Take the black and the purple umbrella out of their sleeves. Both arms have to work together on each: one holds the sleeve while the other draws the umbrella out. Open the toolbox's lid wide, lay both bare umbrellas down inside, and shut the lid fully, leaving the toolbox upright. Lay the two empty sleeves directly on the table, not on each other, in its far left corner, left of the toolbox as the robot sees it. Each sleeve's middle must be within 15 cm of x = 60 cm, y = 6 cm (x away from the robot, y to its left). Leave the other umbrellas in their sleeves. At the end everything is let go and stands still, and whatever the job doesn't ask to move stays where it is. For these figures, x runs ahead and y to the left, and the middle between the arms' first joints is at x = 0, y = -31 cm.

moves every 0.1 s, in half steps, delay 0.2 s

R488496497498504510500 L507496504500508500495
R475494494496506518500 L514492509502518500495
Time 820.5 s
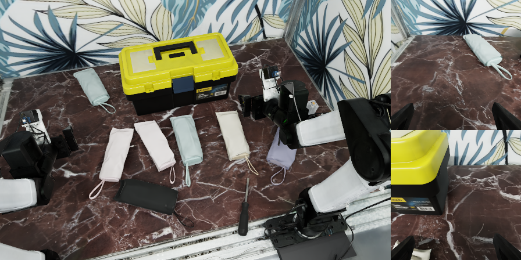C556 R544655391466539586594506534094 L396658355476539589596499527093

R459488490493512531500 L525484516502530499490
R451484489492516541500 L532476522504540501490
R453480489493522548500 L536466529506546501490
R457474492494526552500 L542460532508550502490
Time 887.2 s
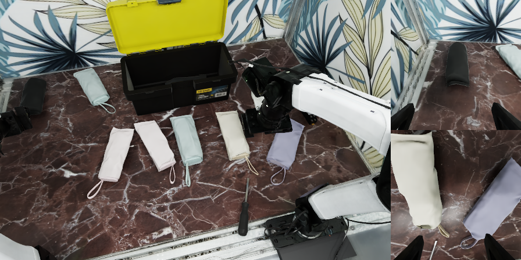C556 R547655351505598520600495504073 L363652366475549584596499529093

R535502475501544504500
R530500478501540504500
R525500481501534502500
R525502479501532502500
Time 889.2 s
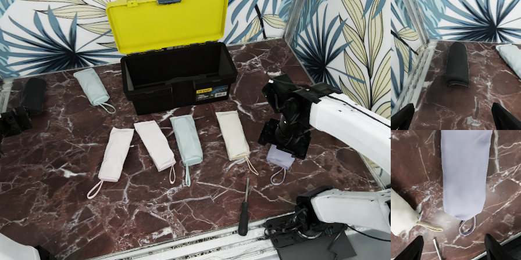C556 R557659342507599515591499460073 L363652366475549584596499529093

hold
hold
R509514496500502500500
R519530490500504500500
R525550489
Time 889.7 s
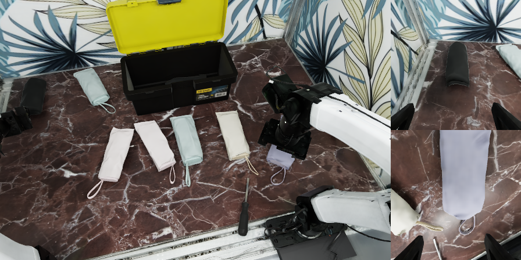C556 R558660341508599513591498458073 L363652366475549584596499529093

R521554497504502501500
R510540509506500501500
R500534518510498502500
R496528526510496502500
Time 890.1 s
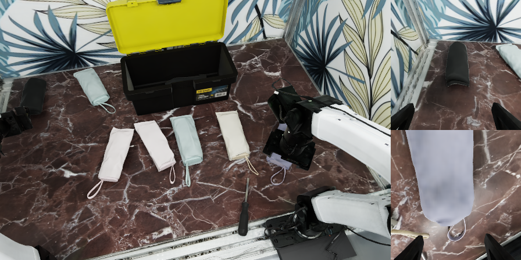C556 R562668337510599510589496455073 L363652366475549584596499529093

R497532522508496502500
R497526520506496501500
R498522518506496501500
R498518518504496501500
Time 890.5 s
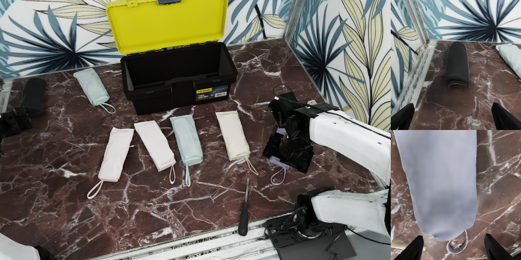C556 R562672338509599512589497454073 L363652366475549584596499529093

R499520514
R499522512
R499522512
R499518512
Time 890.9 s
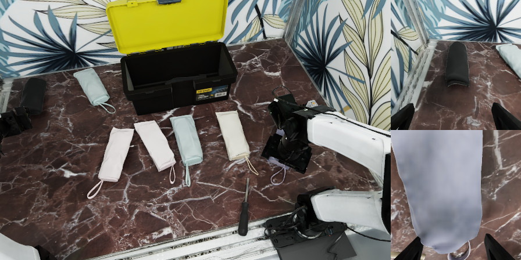C556 R562675339509599512589498454073 L363652366475549584596499529093

R497512512504496501500
R498508510504496501500
R498506508
R499504506
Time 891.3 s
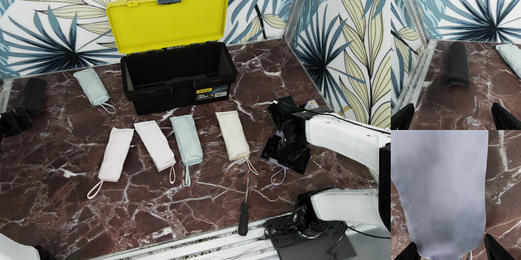C556 R562676340509599513589498454073 L363652366475549584596499529093

R499504506
R499504506
R499504504
hold
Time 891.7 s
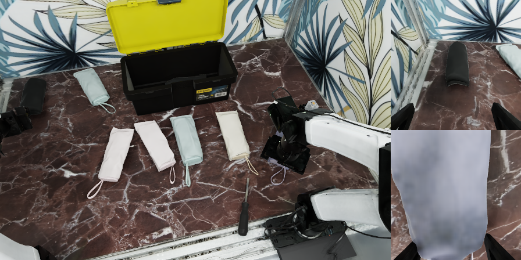C556 R562677340508599514589499455073 L363652366475549584596499529093

hold
hold
hold
R501500502
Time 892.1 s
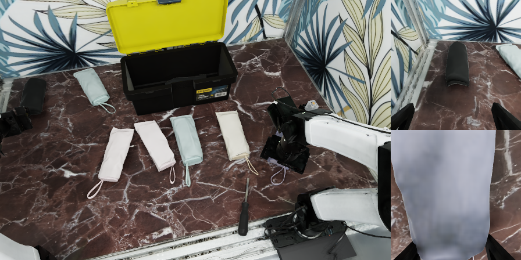C556 R562677341508599514590499456073 L363652366475549584596499529093

R503502505
R501502504500500500460
R499500504500498500460
R499498504500498500460
R500498502500500500460
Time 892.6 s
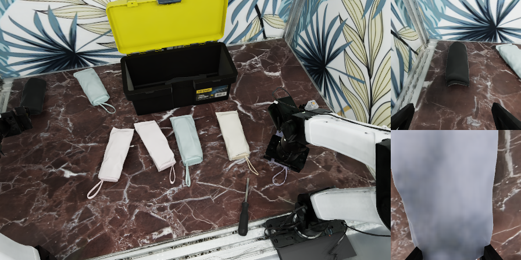C556 R562677341508599514590499456051 L363652366475549584596499529093

R500498502500500500460
R500498502500500500460
hold
hold
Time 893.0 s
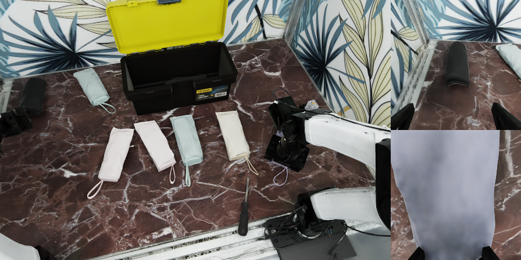C556 R562677341508599514590499456051 L363652366475549584596499529093

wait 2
R500478502
R500458502
R499428504
R499406506
R501406506506500499490
R489418504504486499490
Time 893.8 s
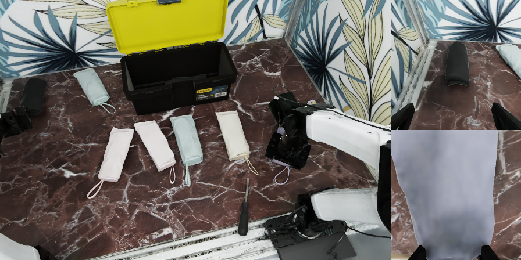C556 R562670341508599512590498456051 L363652366475549584596499529093

R478430499500470498490
R467448502500458498490
R459460509504450499490
R456474512504446499490
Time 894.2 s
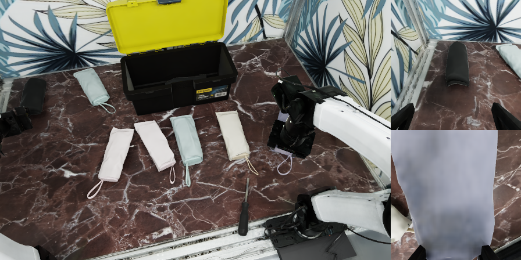C556 R558659343506599514595499469051 L363652366475549584596499529093

R456480514504446499490
R452478520506444501490
R451474525509444504490
R448474527511442505490
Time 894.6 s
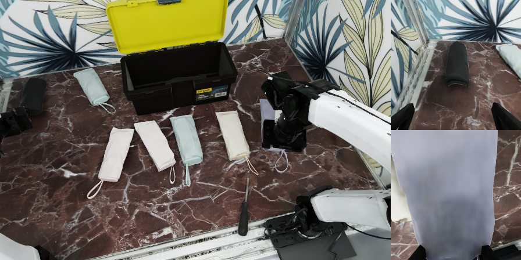C556 R552658343503599513600498496051 L363652366475549584596499529093

R446474528511442505490
R444474530511442507490
R441472533513442507490
R439472533512442509490
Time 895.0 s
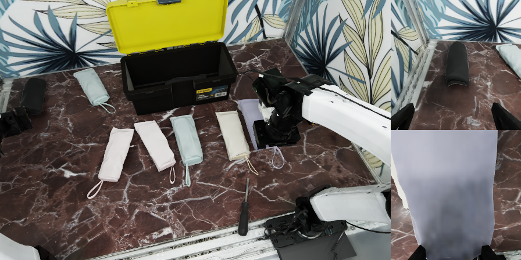C556 R547657344499599513598498520051 L363652366475549584596499529093

R437472532512440509490
R437472532512440509490
R435472532512440509490
R435472530512440511490 L521498490500508498500
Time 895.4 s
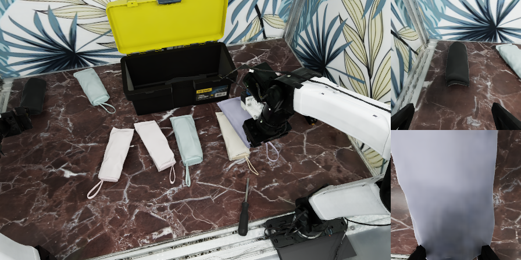C556 R540655348495599512587498550051 L363652366475549584596499529093

R433470530512440511490 L539496481500518498500
R436472526510444511490 L567492467500530498500
R439472525510448511490 L589488455500540500500
R446474520507456512490 L587478461501540502500
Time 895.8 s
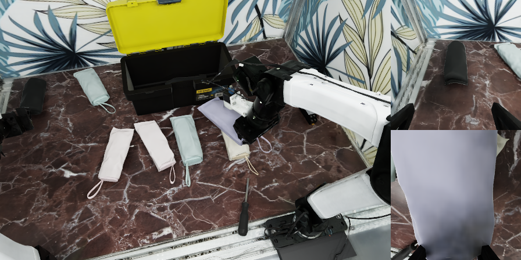C556 R533654351490599511570499572051 L368653364481550584597498523093

R449474517507458512490 L591478462503544503500
R447474516506456512490 L596486459502546500500
R448474512506460510490 L592494458500544498500
R448474510504458509490 L595492454500546498500
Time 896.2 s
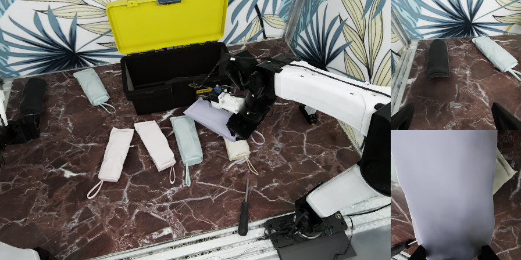C556 R528653353488599510556499583051 L378650360494549587600499508093

R449476509502456509490 L599490453500548498500
R453476507502460511490 L593492454500544498500
R452476505502458511490 L597494453500546498500
R452476503500456510490 L600496450500548498500
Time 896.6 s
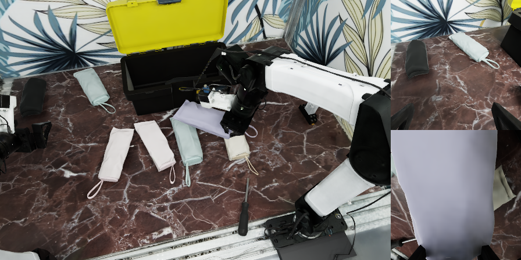C556 R522651355485599507537499593051 L390647354512549587599499487093

R452476501500460510490 L595500453499544498500
R452476501500458510490 L600498450500546498500
R453476499500456508490 L603498446501548496500
R455476498498460508490 L594500448499544496500
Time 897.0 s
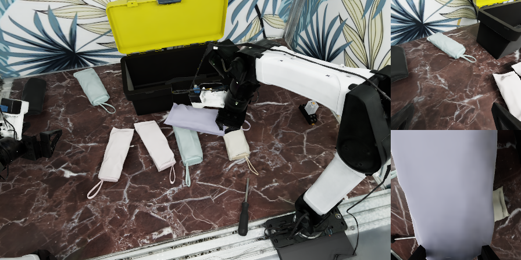C556 R518650357484599504521499598051 L400646350526549584596499471093

R453478499498458510490 L597498445499546496500
R453478497498456510490 L602498442499548496500
R456478494496460509490 L595496444499544494500
R454478493496458509490 L598496443499546494500
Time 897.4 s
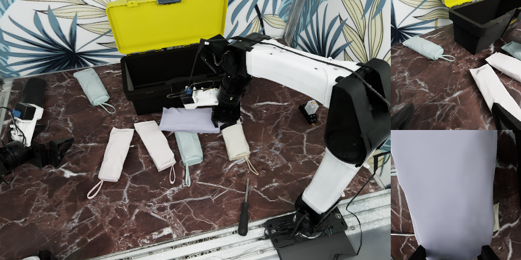C556 R513649359483599501499499600051 L413645344543549576587500451093

R452478493496456509490 L599496439499546494500
R457478492496460509490 L594496442499544494500
R455478489494458507490 L596492442499544494500
R456478488494458507490 L599492445499544494500
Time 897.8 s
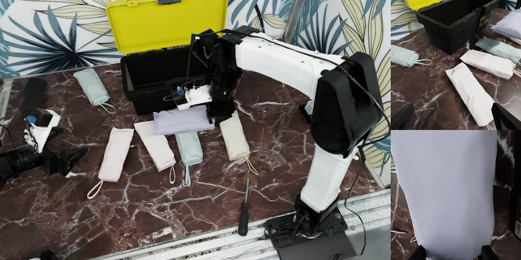C556 R508648362483599498480498598051 L426644338557549566576500435093

R458478488494460507490 L594492450499542494500
R464482485492466508490 L587492469500536492500
R472482481492472506490 L577494485500530492500
R475484482492478506490 L571494496502526492500
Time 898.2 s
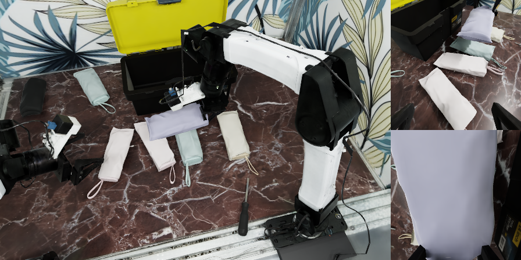C556 R503647363483599496463498593051 L439644333569550553561499421093

R476484480492482506490 L556494505502520492500
R478484480492484506490 L543490510503514495500
R482484479492488506490 L527486508505510495500
R485486478492492506490 L521486509505506495500
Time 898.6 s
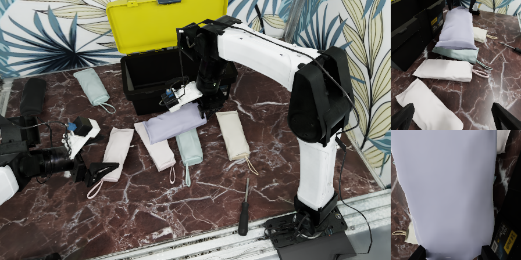C556 R502646364484599494456498590051 L447645333574550545553497415093

R485486478492496508490 L519490508503506497500
R485486478492498508490 L523492507501506496500
R484486480492498508490 L522492509501506496500
R486488482492498506490 L519494508503506497500
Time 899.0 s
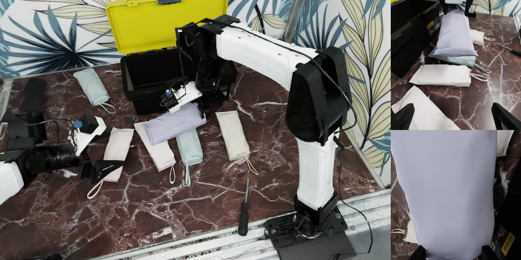C556 R501646363484598493454499589051 L450645335576549542550497413093

R491488488495498505490 L519494508503506497500
R496494493 L515494508
L511492505
L506490501
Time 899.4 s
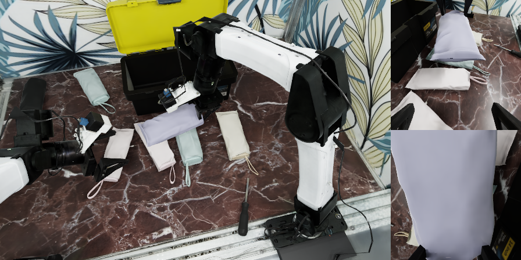C556 R499645361481598490453500588051 L453646336577548541548497412093

L504490501
L504492499
L504492499
L505494497
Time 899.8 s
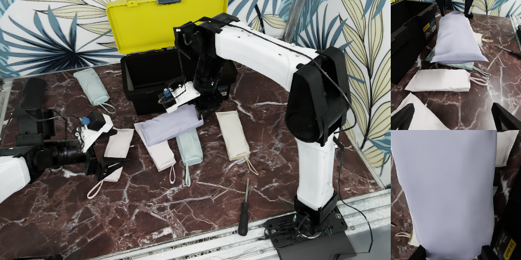C556 R499645361481598489453501588051 L453645336578548541548498412093

L505494497
L503494497
L502494499
L502494499
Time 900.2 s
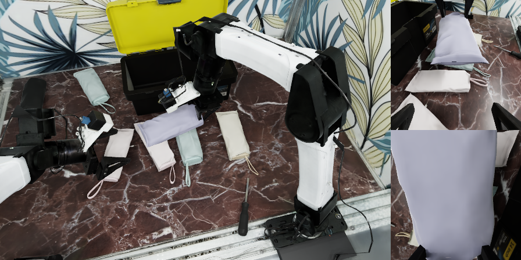C556 R499645361481598489453501588051 L453645336578548541548497412093

L502494499
L502496499
L500496498
hold
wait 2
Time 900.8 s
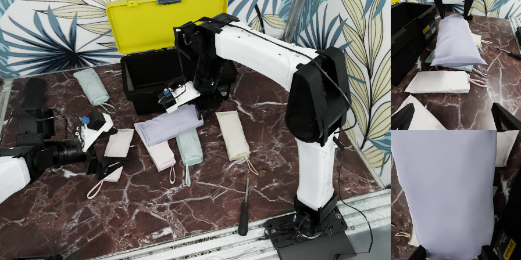C556 R499645361481598489453501588051 L453644336578547541547498412093

hold
L515502508500496502500
L532502514500492502500
L546502523500490502500
L544508531500484502500
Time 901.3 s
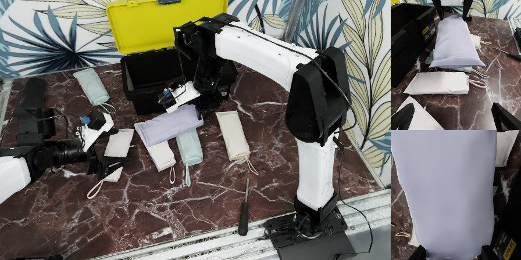C556 R499645361481598489453501588051 L456644336579546540546497411093

L540514540497482503500
L541518545495484503500
L542522547493484504500
L543514551497486503500
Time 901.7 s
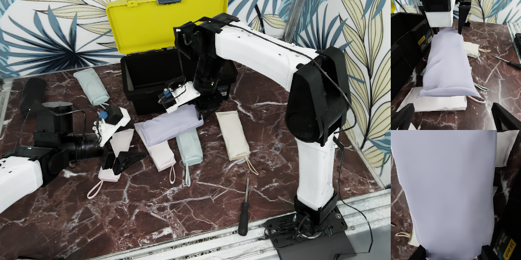C556 R499645361481598489453501588051 L466642339579546541547498412093

R493498496 L546504550501488502500
R484498490497498505490 L550496549506492501500
R475496484496496509490 L540490538508496500500
R470496481493494513490 L530484532513498499500
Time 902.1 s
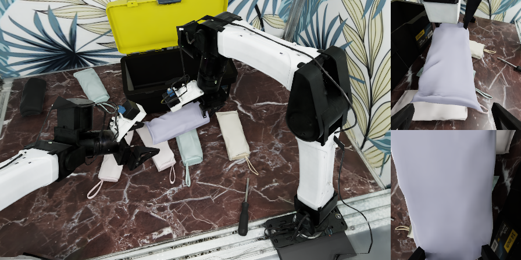C556 R504645364488599493456501590051 L471647344575552542553493415093

R466494478492492515490 L523478524515502495495
R464494477492492515490 L524476522517504496495
R464494477492492515490 L522476522517504496490
R466494478492494515490 L524476520517506496490
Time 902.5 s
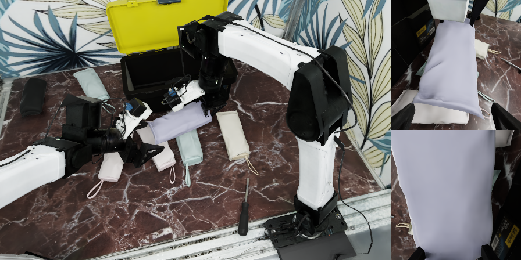C556 R505645364489599493457501590051 L472647345573553543555492417089

R466494480492494515490 L525474518518508494490
R468494480492494515490 L525468516518508494490
R469494483492494515490 L525466514518510492490
R470494481492494515490 L525464516520510492490
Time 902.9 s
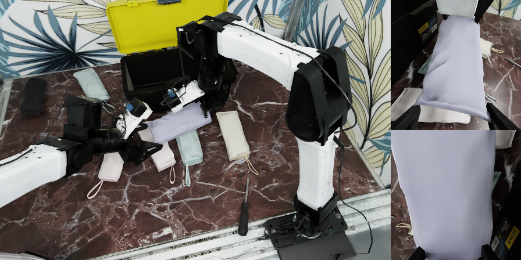C556 R504645363488599494456501590051 L472649346572554543556492418073

R472496479491494512490 L525464518520508492490
R474496480491494512490 L525464516520508492490
R474496478491494512490 L525462518520508492490
R474496478491496512490 L525462518520510492490
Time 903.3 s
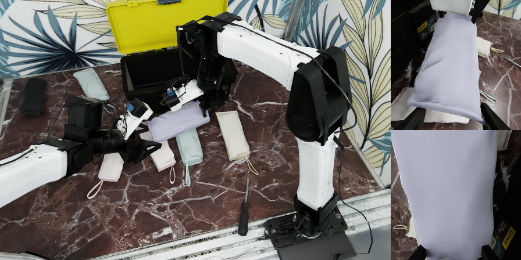C556 R503645364487599495456499590051 L472649345572555543556491418061

R477496476489496512490 L525462518522510493490
R479496475489494510490 L525462518522510493490
R480496473488494509490 L525462518522510493490
R480496471488494509490 L524462520522510493491
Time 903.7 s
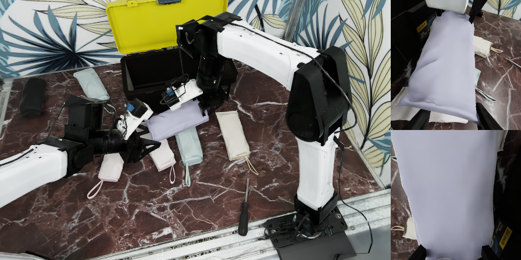C556 R502645365486599496456497590051 L472649345572555543556491418051

R483496469488494509490 L524460520524508493494
R483496469486494509490 L522460522524508493500
R483496467486494509490 L522460522524508493500
R483496467486494509490 L522460522524508493500
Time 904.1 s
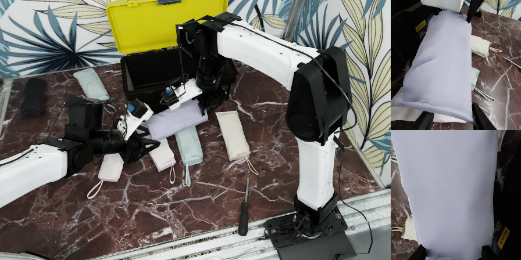C556 R502645365485599497456496590051 L472649345572555542556490417044

R483496467486494509490 L521460523524508493500
R499496477486494509490 L505460514524508493500
R513498487486494509490 L489458504524508493500
R531498497486494509490 L473458494524508493500
R548500505488496506490 L457462484524506495500
R550502506492496498490 L462476485519504498500
R569506514496498489490 L457496484510500502500
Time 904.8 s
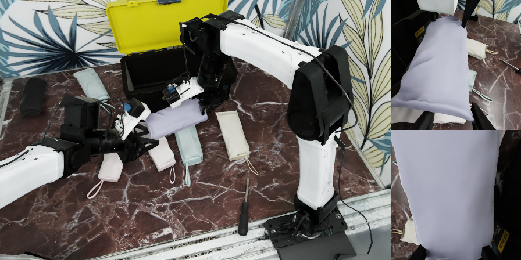C556 R501644365477597491454497589051 L471644343576549542552493415043

R581508521500500484490 L455512483503496505500
R587510522500502482490 L449520480499494506500
R580510517500504482490 L456524479497494505500
R573508515500506482490 L465528473493498504500
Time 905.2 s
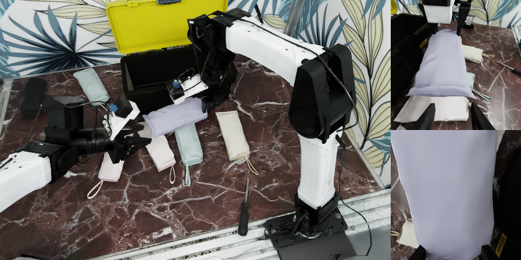C556 R504644367474596489451497587051 L466640342577544545551499414043

R569504514500506482490 L470530472491498504500
R568504516502506484490 L470530472491498504500
R568504518502508484490 L471530475491498504500
R568504518502508484490 L471530475491498504500
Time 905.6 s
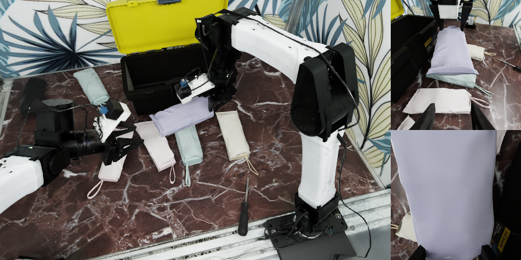C556 R507645369475596489450497587051 L463639341577544546551500414043

R566504516500508484490 L471530475489498504500
R561504510500508484490 L477530476489496504500
R556504507500508484490 L483530477491496504500
R552504506500510484490 L488530481491498504500
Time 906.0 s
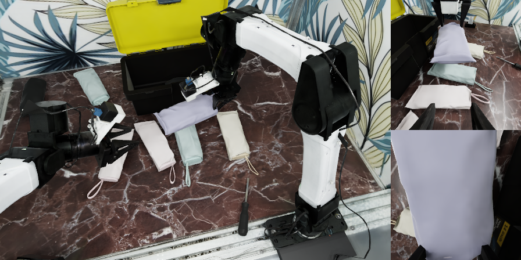C556 R510645370475596489450497586051 L460639340577544546551500414043

R551504504500510484490 L488530483491498504500
R551504504500510484490 L487528485491496504500
R551504504500510484490 L487528487489496504500
R546502505500508484490 L488524489491496504500
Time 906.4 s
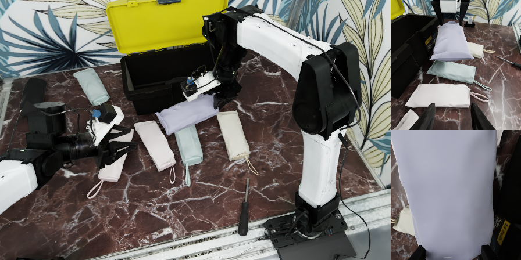C556 R511645370475596488450498587051 L460641338577545545550500414043

R536498504501506486490 L491516494495496503500
R522496501502504490490 L495510497
R510494500503502495490 L496506499
R504492501 L495500503
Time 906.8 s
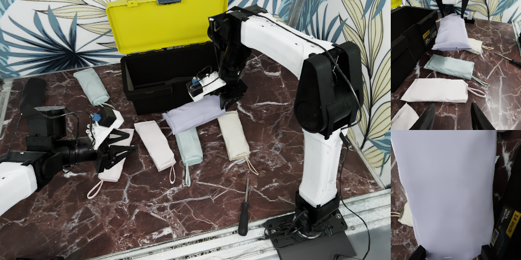C556 R516646371480597488452501588051 L459643337577547544551497414043

R500494500 L497500505
L497500503
hold
hold
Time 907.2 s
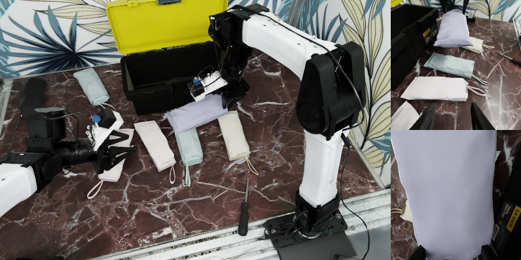C556 R516645371482598490453501588051 L459643337576548545552497415043

hold
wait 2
R483500492 L505500503500502500516
R471500485 L509502506500502500516
R455500475 L515502508500502500527
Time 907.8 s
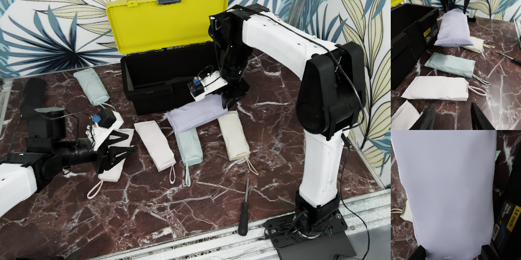C556 R516645371482598490453501589051 L459643337576548545552497415049

R442498468 L516504510500502500519
R456498479 L516504510500502500510
R460498485 L516502510500502498518
R465498490 L514502509499502498518
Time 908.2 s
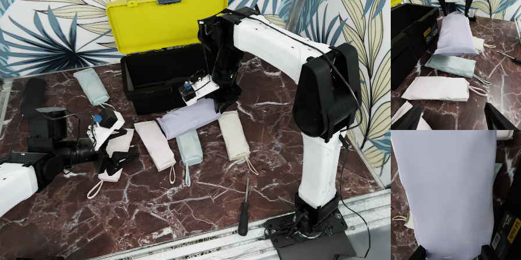C556 R509645365483598488452502587051 L460644338575548545552499414080

R465498492 L514502509499502498510
R464498494 L514502509
R468498495 L513498507
R473498500 L511496507
